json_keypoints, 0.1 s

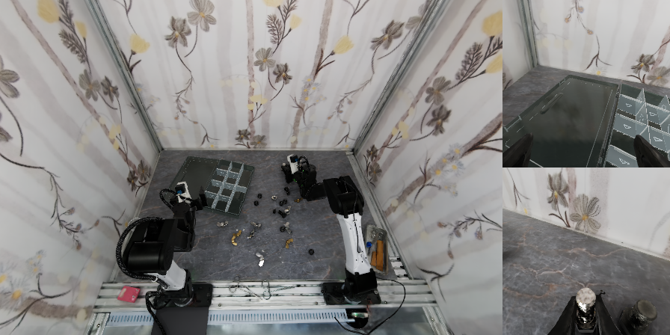R 596 -128 32, 82 52 -24, 53 -85 -1, 15. L 377 323 132, 98 10 -16, 12 -98 12, 93. Camera -125 80 907, 63 -2 -77, -1 -100 2
{"right": {"points": [497.4, -189.6, 61.3, 586.6, -112.7, 32.3, 605.3, -142.6, 32.0]}, "left": {"points": [258.9, 310.7, 151.7, 383.6, 266.9, 139.2, 369.8, 378.6, 125.2]}}

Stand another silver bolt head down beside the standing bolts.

{"right": {"points": [502.2, -188.5, 58.8, 597.8, -119.1, 35.5, 608.1, -136.2, 35.3]}, "left": {"points": [259.0, 310.7, 151.8, 383.6, 266.9, 139.4, 369.9, 378.6, 125.4]}}
